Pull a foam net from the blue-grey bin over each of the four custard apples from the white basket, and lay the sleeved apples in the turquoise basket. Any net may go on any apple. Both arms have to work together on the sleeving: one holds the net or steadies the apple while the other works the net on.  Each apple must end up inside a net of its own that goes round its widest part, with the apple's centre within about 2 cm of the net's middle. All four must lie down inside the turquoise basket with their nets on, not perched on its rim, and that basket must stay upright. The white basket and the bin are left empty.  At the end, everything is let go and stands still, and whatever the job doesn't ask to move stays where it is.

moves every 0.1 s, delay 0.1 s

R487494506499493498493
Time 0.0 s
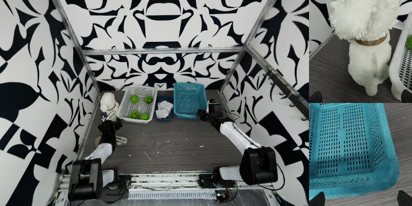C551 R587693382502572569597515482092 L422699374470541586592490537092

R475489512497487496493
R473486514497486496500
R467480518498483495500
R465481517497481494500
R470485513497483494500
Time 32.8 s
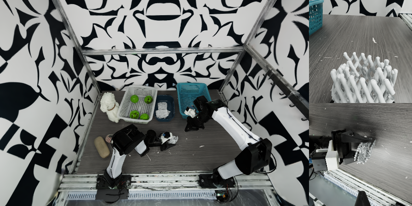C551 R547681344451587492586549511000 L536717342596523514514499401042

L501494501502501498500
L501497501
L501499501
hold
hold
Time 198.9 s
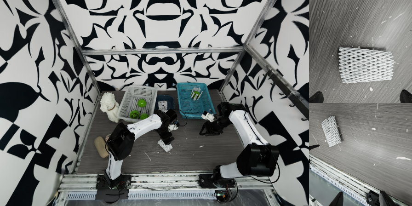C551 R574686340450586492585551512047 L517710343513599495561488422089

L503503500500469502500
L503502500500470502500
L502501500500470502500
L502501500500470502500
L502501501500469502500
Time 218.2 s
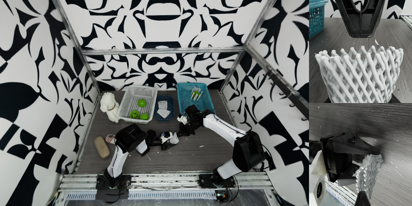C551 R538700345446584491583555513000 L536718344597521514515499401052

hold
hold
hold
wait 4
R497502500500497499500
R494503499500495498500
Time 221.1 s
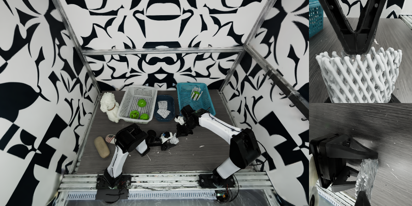C551 R537703345455589490587546518000 L536719344597521514514499401052

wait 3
R500501498
R500501498
R500502498
R501501499
R501501499
R500501499500500496500
R500500498501500492500
R500500499502500489500
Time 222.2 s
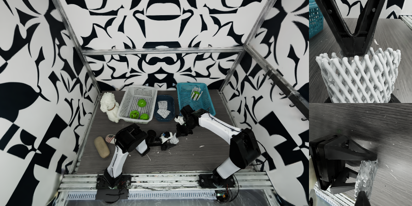C551 R536704344459591490589542518000 L536718344597521514514499401052

R500498501503500488500
R501497505503501489500
R501498505503502490500
R502500505502502493500
R501500504502502496500
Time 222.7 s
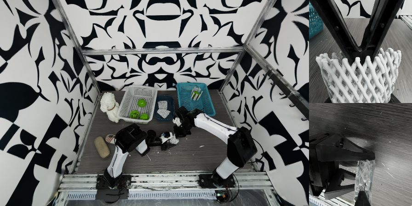C551 R536705344470595492593531520000 L536718344597521514514499401052

R500500504
R499501504
R499501503
R500500502
hold
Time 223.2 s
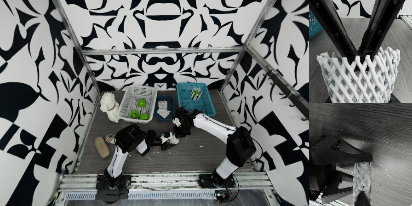C551 R536706344471595493594530519000 L537718344597521514514499401052

hold
hold
L500500500500500500539
L500500500500500500539
L500500500500500500520
hold
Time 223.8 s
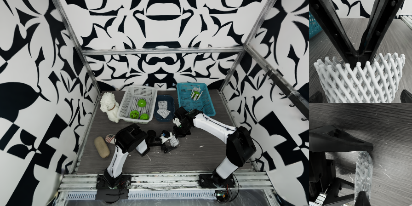C551 R536706344472596493594529519000 L537718344597521514514499401090

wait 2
L491499499
L483497497
R498503501 L470494496
R498506501 L460491495500499501500
R498509500 L457484503500497504500
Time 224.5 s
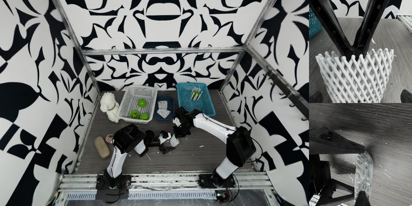C551 R536706345471596494594530519000 L530717342597521514515498401090

R499512499 L460478506499497507500
R500514498 L468481507497498508500
R500514497499500495500 L472488509493496513500
R500513497500500491500 L474498509488495517500
R500512497501500487500 L476495514487494520500
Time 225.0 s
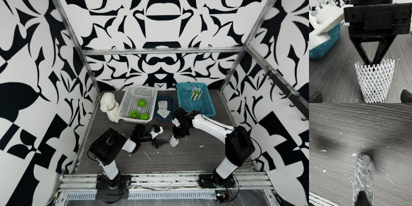C551 R534709344473596494594527520000 L519701348595524521521504402090

R500510499502501486500 L476490519488492520500
R500507501503502486500 L475493520487491521500
R502507501503502486500 L472498519485490522500
R502508500503502485500 L469503522484489523500
R502509501502502486500 L466504525485488523500
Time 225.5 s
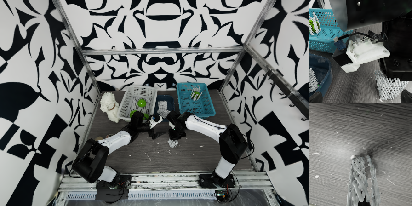C551 R531712343489599498597511522000 L512686360586542529530503405090

R501509500502502487500 L467506524487489522500
R504510501501503490500 L465512525487489522500
R506511501501503493500 L464520527487490522500
R507511502500502495500 L463525530486490521500
R506509502500501496500 L462526531487490521500
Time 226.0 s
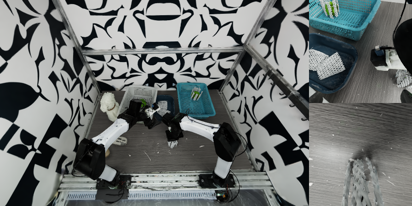C551 R531714343496600499598504521000 L503682372573559535540504409090

R506508500500501497500 L463523531488490520500
R506508500500501497500 L463521531489490520500
R506507499499501497500 L471520519490493515500
R506507499499501497500 L470522519490493515500
R506507499499501497500 L468524521490492516500
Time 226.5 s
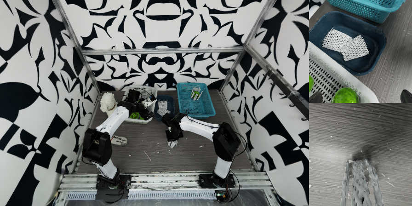C551 R531714344497600500598503521000 L493684386557573538549507413091

R506507499499500497500 L465522531490491517500
R505506499 L471521521491492514500
R503504499 L470524519490492514500
R502501500 L469527519489492515500
L465528528490491517500
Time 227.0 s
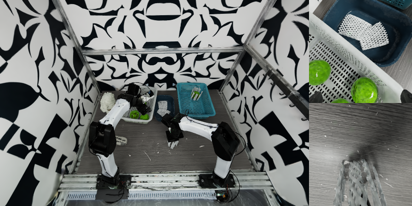C551 R532716343499600499598501521000 L485686398543581539555511417091

L470527519491492514500
L468530517490492515500
L468530518489492515500
L466529525490491516500
L469529517490492514500
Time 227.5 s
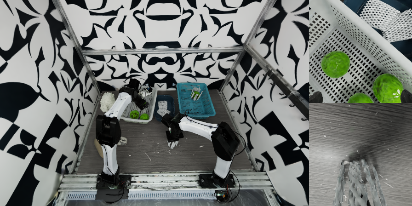C551 R532716343499600499598501521000 L477691410527588540561517422091

L470529510490493513500
L474526507490494511500
L475524508491494510500
L476525507491494510500
L477525503490495509500
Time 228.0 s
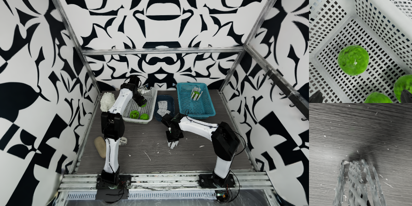C551 R532716343499600499598501521000 L472694416517590539563520425091

L480524501491495508500
L481523499491496507500
L482522498491496507500
L482522500492496507500
L482522500492496506500
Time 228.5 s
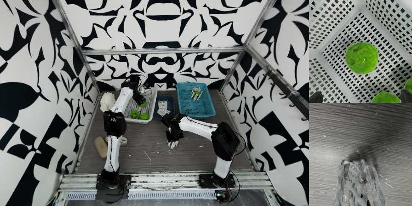C551 R532716343499600499598501521000 L470695420511592538564523427091

L483522497491496505500
L485521495492497505500
L486520493492497504500
L487520492492498504500
L488519492492498503500
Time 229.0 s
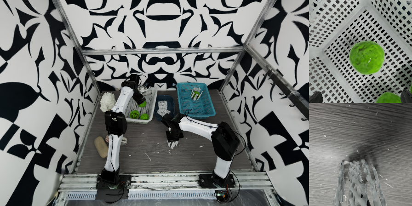C551 R532716343499600499598501521000 L468696420509592537565523427091

L488519493493498503500
L490517494494498503500
L493512496496499502500
L497509497497500501500
L499506497
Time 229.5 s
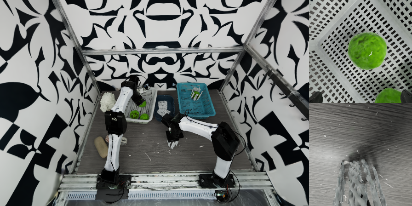C551 R532716343499600499598501521000 L465700419506594533565521427091

L500505498
L500502499
hold
hold
hold
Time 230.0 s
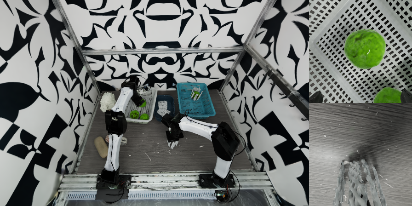C551 R532716343499600499598501521000 L465701419506595531565520427091

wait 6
R500500500500501500514 L506511505
R500500500500501500512 L512523510502500499500
R500500500500500500509 L515534514503500498500
L517540515503500498500
R501487500500501501500 L515537517503499498500
R503474500500501502500 L515530518504499498500
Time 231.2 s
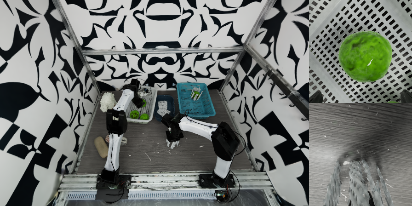C551 R532716343499600499598501521011 L466713422506595531565520427091

R511463500499501508500 L514526517504500498500
R517452503499501514500 L513524515503500498500
R515457503499501514500 L511518510
R517463499498500517500 L510510506
R519472495495498519500 L510500505503500498500
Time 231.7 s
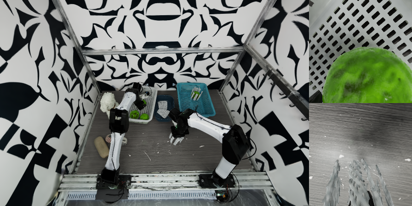C551 R539704346487599499598513516011 L467723426506594532565521427091

R524472494494498522500 L510496504503500498500
R526467497496498525500 L510497503
R512474494498496519500 L509498501
R508476492498495519500 L507498500
R506478491497495518500 L503499499
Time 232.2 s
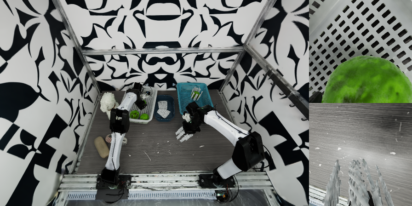C551 R549697347468595496594532512011 L470722427507594535566522428091

R510477493497496518500
R507479494499497514500
R502480492500496513500 L499498500
R501481493500496513500 L499497500
R502481494500497512500 L499497500
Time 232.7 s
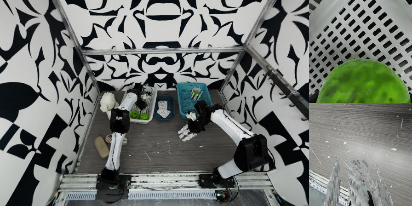C551 R554694347455589492588545511011 L470723426508594534566521428091

R503482495500498511500 L499497500
R501481495500497511500 L499497500
R501481496501498511500 L499497500
R501480497501498511500 L499497500
R499481498502498509500 L499497500
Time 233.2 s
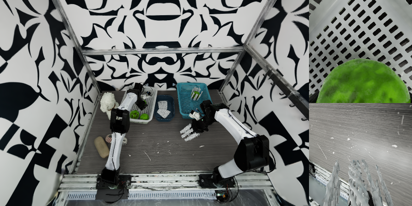C551 R558692347448585491584553509011 L470723426508594534566521428091

R497482498502498508500 L500497500
R495483498502498507500 L500497500
R495484499503498506500 L500497500
R495484500503499505500 L499497500
R495485501503499505500 L500497500
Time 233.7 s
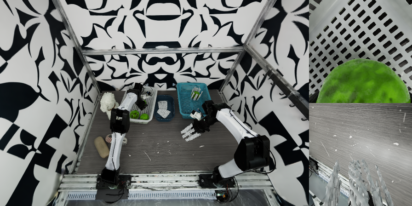C551 R558691346446584489583555510011 L470723426508594534566521428091

R495485501503499505500 L500497500
R496486501503499504500 L500497500
R497490500502500503500 L500497500
R498494499 L500498500
L500498500
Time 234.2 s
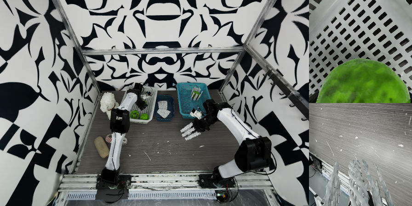C551 R557687346443581491581558512011 L470723426508594534566521428091

L500498500
L500498500
hold
hold
hold
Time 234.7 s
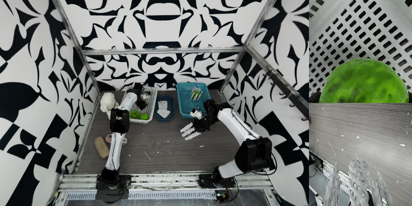C551 R557687346443581491580558512011 L470722427508594535566521428091

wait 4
L500501500500500501468
L500501500500500501468
L499501500500500501483
L499501500500500500490
L499501500500500500490
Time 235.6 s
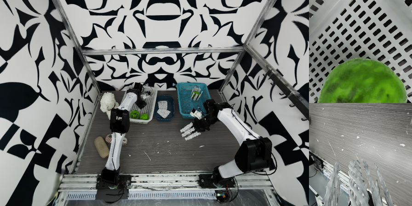C551 R556687346442581491581558511011 L470721426508594534566521428070

L499501500500500500490
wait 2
L500486498501500500490
L499471496502501499490
L499470496
L500459497504502496490
L501454499504504494490
L502453499504505493490
L503449498504507491490
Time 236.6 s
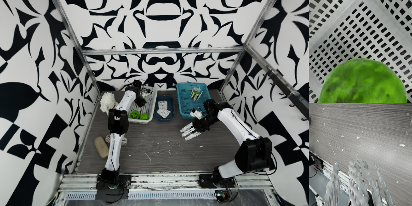C551 R556687346442581491580558512011 L471710425512592536564521426070

L504447494504507489490
L506445491504509488490
L506458492503507490490
L513468483502508490490
L519479472501508489490
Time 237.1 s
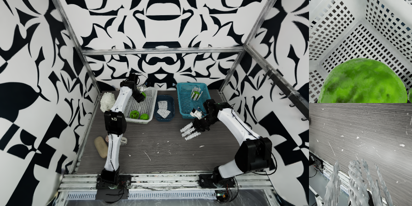C551 R557687346443581491581558512011 L472693422524589539561518423070

L525483464500509488490
L522483479503508489490
L526484484506507489490
L531491481505508489490
L534497470503509489490
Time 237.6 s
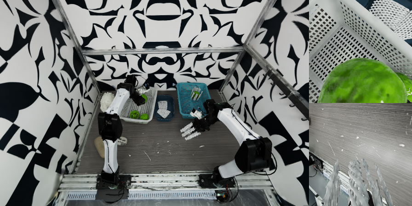C551 R557687346443581491581558512011 L478691407536587533556509417070

L530492480504507490490
L530489481506506488490
L530489480506505487490
L532492472505506487490
L529490481505505489490
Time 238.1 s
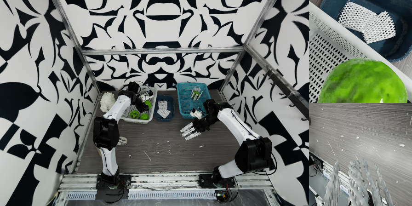C551 R557687346443581491581558512011 L487691393546583532550505413070

L530489482506506488490
L530490480505506487490
L532494472504506487490
L528492479504505488490
L529493480505506487490
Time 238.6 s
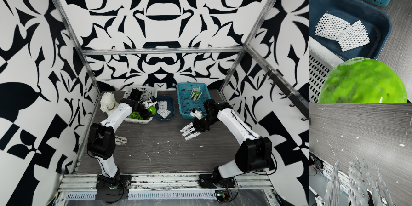C551 R557687346443581491581558512011 L495691382556577530545503411070

L529496479505506487490
L532501473504507486490
L529498480504506488490
L528500483504506487490
L527504484505505487490
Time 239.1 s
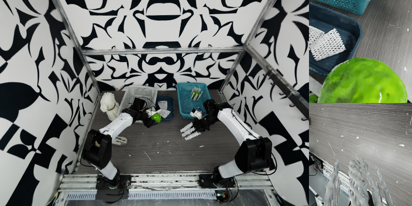C551 R557687346443581491581558512011 L504695370566570528539501408070

L529511477505506486490
L526506482504506488490
L527503485505506487490
L528502486506506486490
L530509479506507485490
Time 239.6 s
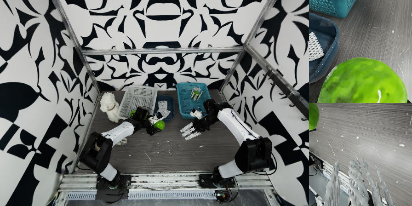C551 R557687346443581491581558512011 L511703359574563524532498405070

L526506484505506487490
L526504485506505487490
L528504486506505486490
L530512478505507485490
L525510484504506488490
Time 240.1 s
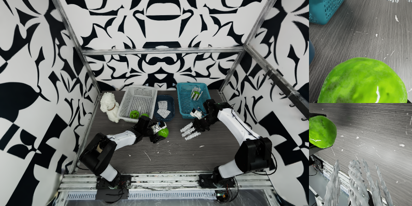C551 R557687346443581491581558512011 L517709350581555521526498403070

L526512487504506487490
L530512489505506486490
L530515487504506486490
R493507499 L531517491504506487490
R488512499 L530511498505505487490
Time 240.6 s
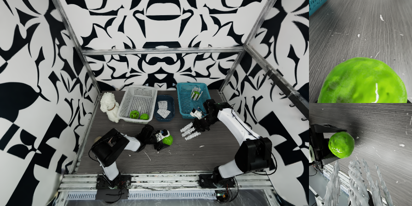C551 R557687346443581491581558512011 L525720342587547515519497402070

R488513498 L525503503505504488490
R486514498 L521500505505504489490
R486513499 L518499506504503491490
R485513499 L516502505503503493490
R489509499 L513502503502502495490
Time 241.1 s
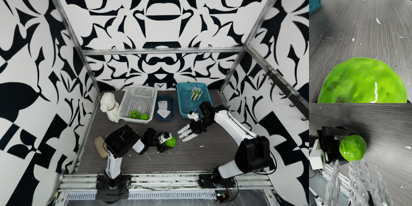C551 R551693345443581490581558511011 L531723343591539515516499401070

R491507500 L509502501501502496490
R492507500 L508502501500502497490
R492508499 L507502501500502498490
R491508498 L507502501
R492508498 L507502501
